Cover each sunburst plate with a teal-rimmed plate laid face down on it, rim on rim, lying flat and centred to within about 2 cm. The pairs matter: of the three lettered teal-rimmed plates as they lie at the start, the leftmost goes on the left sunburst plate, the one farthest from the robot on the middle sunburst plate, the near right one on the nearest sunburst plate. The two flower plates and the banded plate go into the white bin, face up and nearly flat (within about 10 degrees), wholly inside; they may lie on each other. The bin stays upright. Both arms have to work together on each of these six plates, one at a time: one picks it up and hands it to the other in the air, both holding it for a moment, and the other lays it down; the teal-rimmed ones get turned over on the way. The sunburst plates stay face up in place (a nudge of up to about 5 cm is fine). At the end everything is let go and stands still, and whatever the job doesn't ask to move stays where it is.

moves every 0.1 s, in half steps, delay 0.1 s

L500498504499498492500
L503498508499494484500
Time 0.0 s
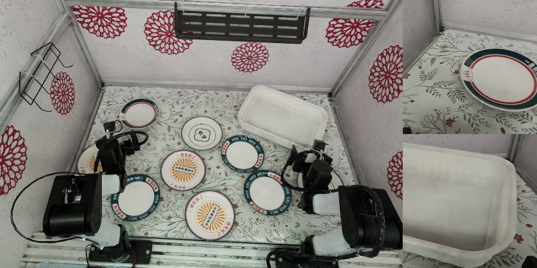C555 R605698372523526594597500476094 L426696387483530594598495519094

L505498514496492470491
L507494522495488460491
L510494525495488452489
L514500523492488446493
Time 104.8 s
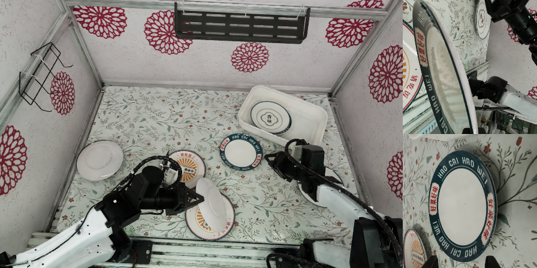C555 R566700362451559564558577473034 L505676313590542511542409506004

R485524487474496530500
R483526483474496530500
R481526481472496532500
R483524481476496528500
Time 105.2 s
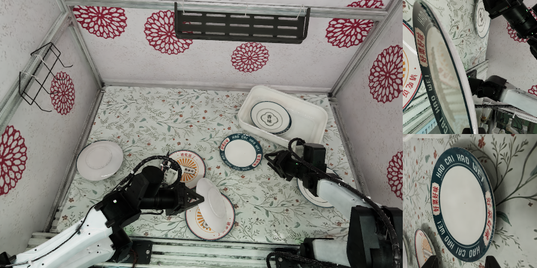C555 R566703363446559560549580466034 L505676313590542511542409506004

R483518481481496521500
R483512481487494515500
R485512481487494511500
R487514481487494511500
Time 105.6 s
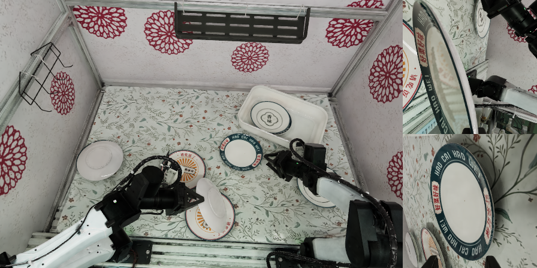C555 R566703363444558559545581463034 L505676313590542511542409506004

R487516481487494511500
R489516481487496509500
R493514484490496505500
R495510488492498503500
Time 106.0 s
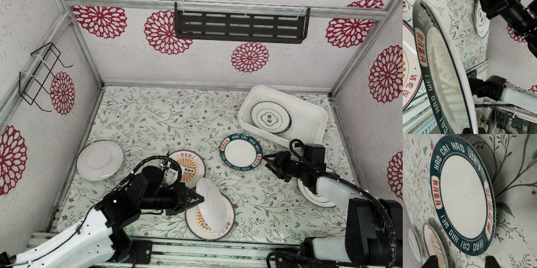C555 R564704362440558556543582461034 L505676313590542511542409506004

R499508492
R500506496
R502504498
hold
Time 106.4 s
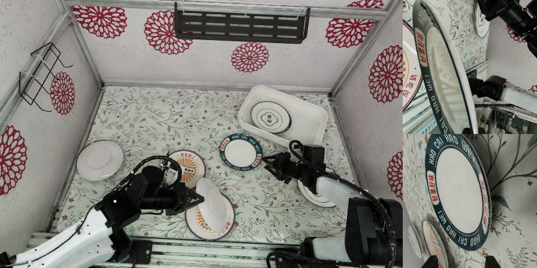C555 R564705361439559554542581459034 L505676313590542511542409506004

hold
L498514502500496498497
L498524502
L498530502500494498497
L500520506500494498497
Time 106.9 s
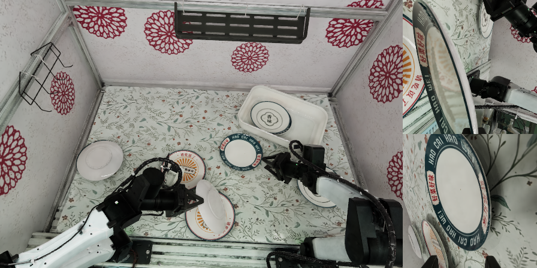C555 R564705361439559554542581459034 L504682313589544511543410508004

L502508506504494496497
L502504506504496494497
L502506504
L502506502
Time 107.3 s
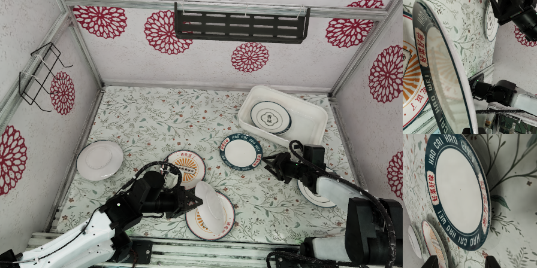C555 R564705361440559554542581459034 L504685314589543513542410508004

L504504500500500498497
L502504498
hold
hold
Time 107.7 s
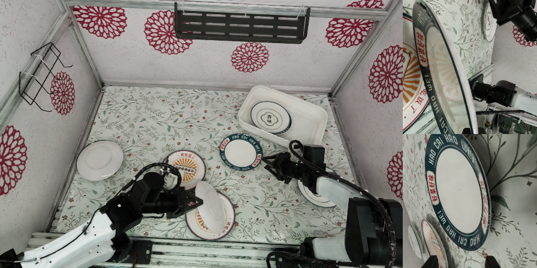C555 R564705361440559554542581460034 L504685314590542513541409507004

hold
L504510498
L504518500
L504522500
L502526500
L478524494499500508514
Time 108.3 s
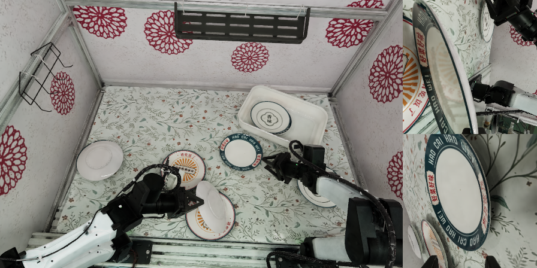C555 R564705360440559554543581460034 L505685314591539514539408505004

L455522489499502514507
L441536482496504526521
L436546478492506535513
L446570478487506545527
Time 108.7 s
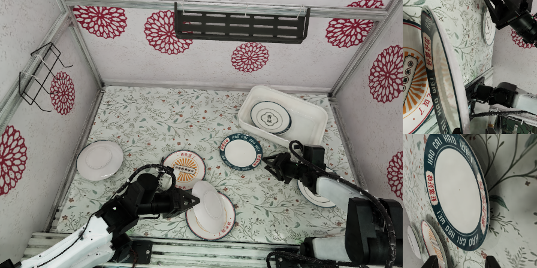C555 R564705360440559554543581459034 L499687314589543516543410503026

L453578481485502549519
L465564484487502539510
L471560488488500537519
L479552489492500535518
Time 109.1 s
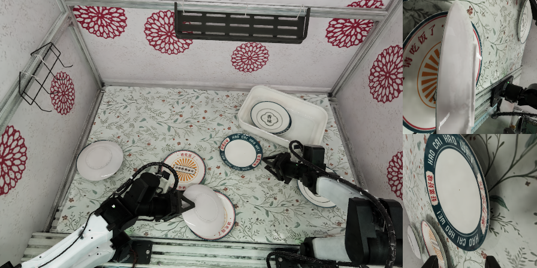C555 R564705360440559554543581460034 L494697313580559512559419508052

L485544491494500530510
L488536495496500524508
L488528499497498516508
L490524501499498512505
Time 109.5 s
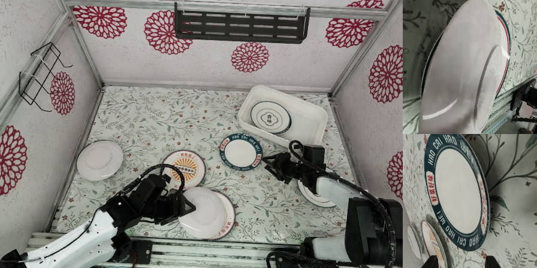C555 R564705360440559554543581460034 L493703312573568510567427511069

L490524499499500510500
L492528497499500510500
L489532493497500510500
L489532493497500510500
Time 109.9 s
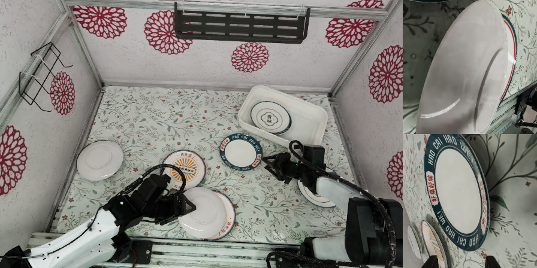C555 R564705360440559554543581460034 L493705312571569511568428511070

L490526495497500510500
L492520495497500508500
L492514495499500508500
L492512495498500506500
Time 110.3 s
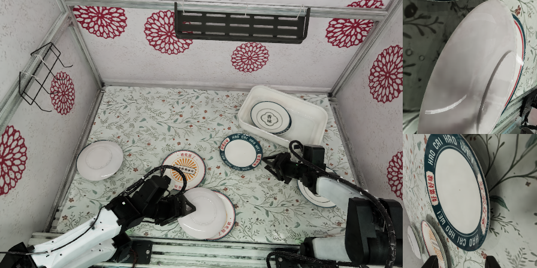C555 R564705360440559554543581460034 L493707313570570511569429511070

L491512493499500508500
L491514493497500508500
L491512493496500506500
L490510495496500506500
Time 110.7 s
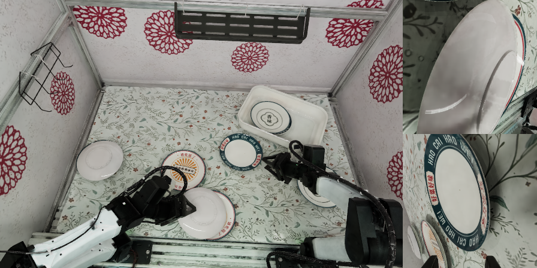C555 R564705360440559554543581460034 L493707312570571511570429510070

L492510495496500504500
L494508494
L496506496
L498504498
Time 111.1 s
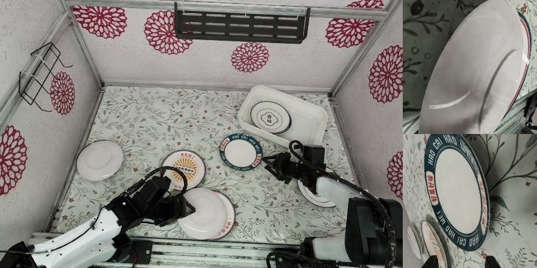C555 R564705360440559554543581460034 L492708312569572510571430511070

L498502498
hold
hold
hold
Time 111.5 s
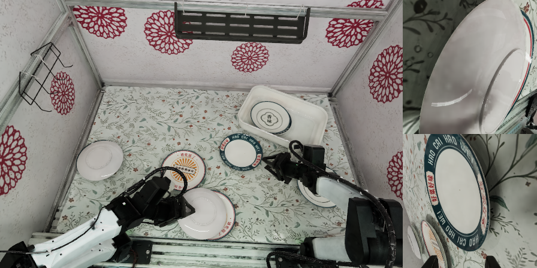C555 R564705360440559554543581460034 L492708312568572510572431511070

hold
L504514498498498500500
L506528496496496500500
L508534499496496498500
L512528505500494496500
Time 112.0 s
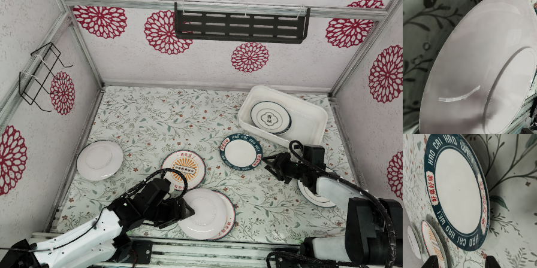C555 R564705360440559554543581460034 L491713310566574508573433513070

L521514515504494494500
L525508514506496494500
L525510514502494496500
L523510512502494498500
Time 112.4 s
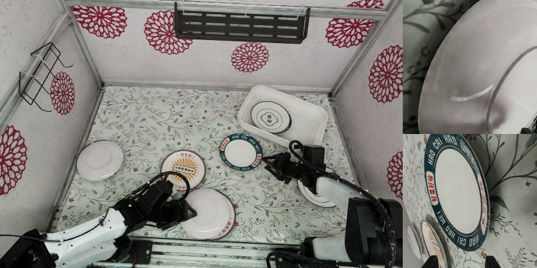C555 R564705360440559554543581460034 L495715311569572508571430512070

L525504512502494498500
L529498514502494500500
L527498514500494502500
L527498514498492502500
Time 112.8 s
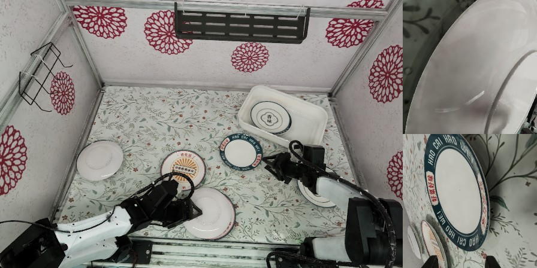C555 R564705360440559554543581460034 L499714312571570509570429510070

L521498513500492500500
L515502511498492502500
L490508501496496504500
L471514490494498506500
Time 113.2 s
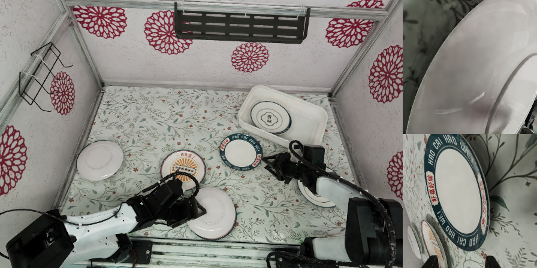C555 R564705360440559554543581460034 L502714312571570509570429511070

L453504485494500506500
L441494484496500506500
L447468488496500504500
L457448487498502502500
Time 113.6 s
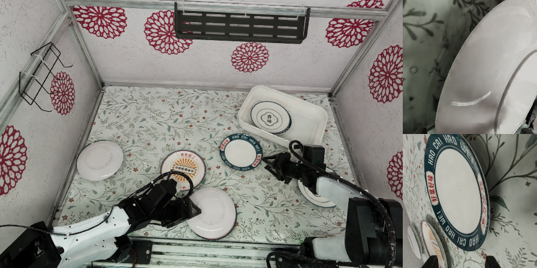C555 R564705360440559554543581460034 L495712312570570511569429512070

L451436483496504504500
L445424484496504506500
L435424480495504508500
L430430471493506511500
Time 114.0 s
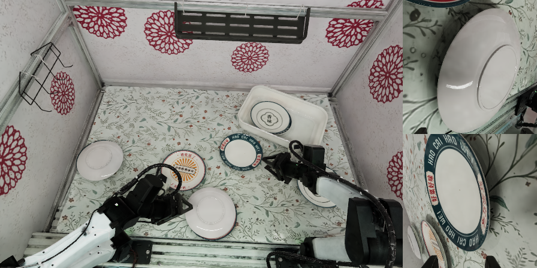C555 R564705360440559554543581460034 L488699313571569515568427511070

L448460469491508511500
L470482468490510507500
L488500471490510505500
L497496480494508500500
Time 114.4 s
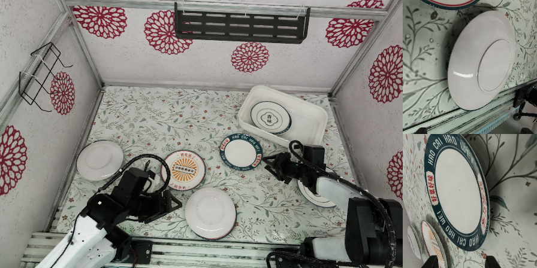C555 R564705360440559554543581460034 L481695311568573512572431512070

L501490490
L504488496
L504486500
L504488502
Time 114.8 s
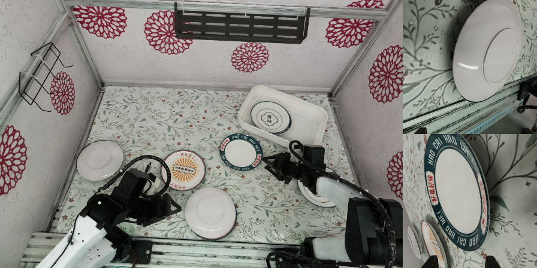C555 R564705360440559554543581460034 L481695309568573509572431511070

L502492502
hold
hold
hold
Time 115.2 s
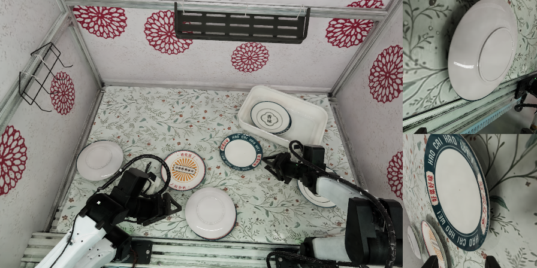C555 R564705360440559554543581460034 L481694309569572509571431511070

hold
R494522504498504496500
R491544509496508494500
R487560513494508494500
R479558517498506496500
R482538523
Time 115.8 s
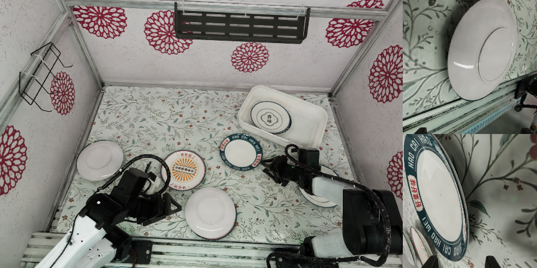C555 R563714361443563552543577454034 L481694309569572509571431511070

R484524525508504499500
R488514525508502499500
R489518517
R489520515502502498500
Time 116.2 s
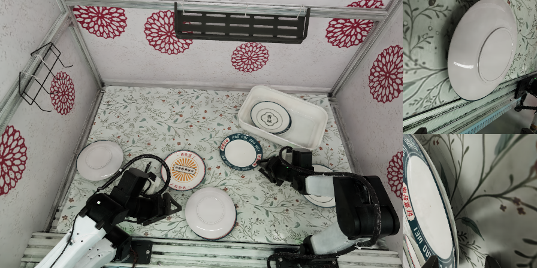C555 R561717364442560556543580458033 L481694309569572509571431511070

R487520515
R483520519496502498500
R479518521494502496500
R479518519494504496500
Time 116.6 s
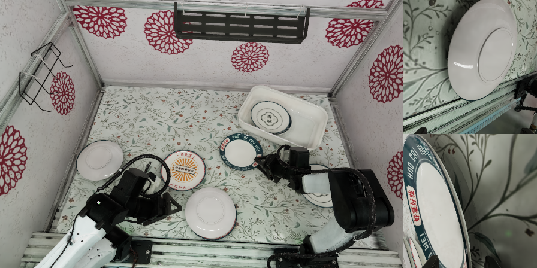C555 R559717368441557558542582461033 L481694309569572509571431511070

R479520513492504497500
R483520511492504497500
R487520509490504497500
R490520505490504497494
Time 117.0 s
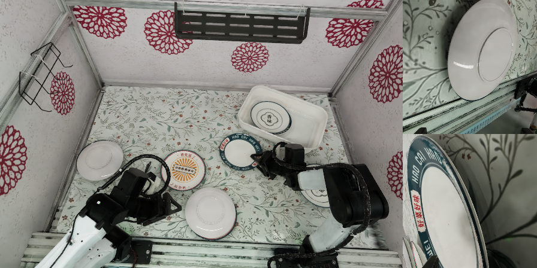C555 R556717371441556558542582462033 L481694309569572509571431511070

R492520501490504495494
R492518499490502497469
R492516501492502497472
R492500501494500498490
